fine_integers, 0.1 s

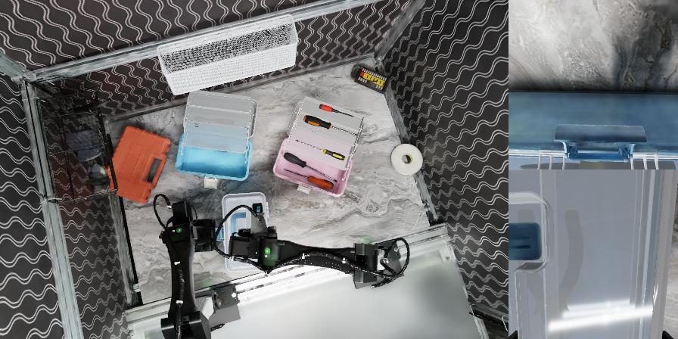R 193 86 127, 29 6 -95, -18 -98 -12, 78. L 221 215 111, -9 -43 -90, 98 -18 -1, 46. Camera 212 85 1246, 17 -4 -98, -26 -97 0
19263,8628,12707,-30009,3008,-4385,7775,22052,21505,11080,21603,18011,-5107,4550

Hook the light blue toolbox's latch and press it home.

19263,8628,12707,-30009,3008,-4385,7566,22188,21409,11644,21560,17977,-5026,6050
